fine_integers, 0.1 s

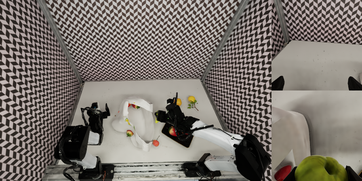R 301 -94 131, 63 37 -68, 6 -90 -43, 64. L 373 321 142, 99 12 -10, 12 -99 1, 92. Camera -108 65 889, 63 0 -77, -2 -100 -2
30051,-9414,13093,-25391,1303,-9205,6405,37316,32051,14174,-22702,-1457,-20521,9160

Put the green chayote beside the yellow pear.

33047,-10923,11981,-25182,219,-9009,2334,37324,32056,14192,-22695,-1458,-20528,9160
